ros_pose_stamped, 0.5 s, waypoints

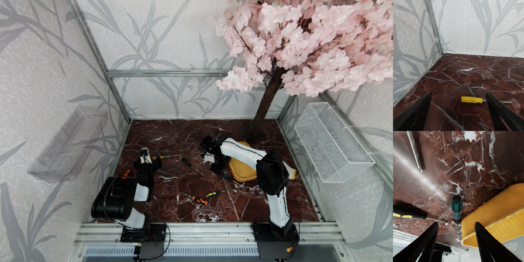R 292 -79 80, 0 -18 -98, 82 -56 10, 63. L 358 332 115, 95 22 -21, 22 -98 -4, 95. Camera -115 59 900, 64 0 -77, 0 -100 0
right_pose: {position: {x: 0.2921, y: -0.0793, z: 0.0796}, orientation: {x: 0.883, y: 0.461, z: -0.043, w: 0.080}}
right_gripper: {position: 0.0632}
left_pose: {position: {x: 0.3584, y: 0.3321, z: 0.1152}, orientation: {x: -0.775, y: -0.073, z: -0.622, w: 0.084}}
left_gripper: {position: 0.0948}

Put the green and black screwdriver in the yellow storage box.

right_pose: {position: {x: 0.2893, y: -0.0839, z: 0.0507}, orientation: {x: 0.880, y: 0.464, z: -0.050, w: 0.092}}
right_gripper: {position: 0.0638}
left_pose: {position: {x: 0.3584, y: 0.3321, z: 0.1153}, orientation: {x: -0.775, y: -0.073, z: -0.622, w: 0.084}}
